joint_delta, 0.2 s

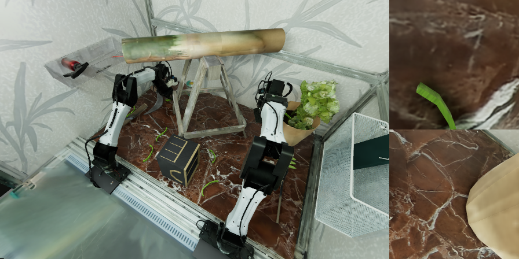R joints 9 115 108 -47 9 -27, 516 -251 196, 58 -6 -81, 42 -83 36, 22. L joints 10 149 130 -55 13 15, 563 353 17, 31 -21 -93, -17 -97 16, 30. Camera -117 -236 782, 54 32 -78, 51 -86 0

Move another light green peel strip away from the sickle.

R554383366479480631501 L500502506499500500500
